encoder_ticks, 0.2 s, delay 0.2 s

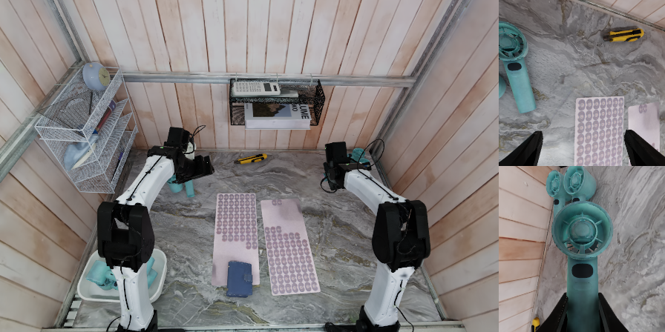R joints 7 114 87 -27 22 80, 514 -313 124, 58 -32 -75, -82 -24 -52, 31. L joints -8 117 104 -48 16 -19, 495 188 156, 42 -34 -84, 3 -92 38, 80. Camera -93 48 896, 64 -3 -76, -2 -100 3
2125,3346,3043,1739,2303,2955,31,1956,3376,3227,1503,2231,1832,80

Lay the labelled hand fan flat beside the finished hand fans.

2091,3505,3247,1547,2457,2943,0,1981,3440,3242,1567,2108,1946,80
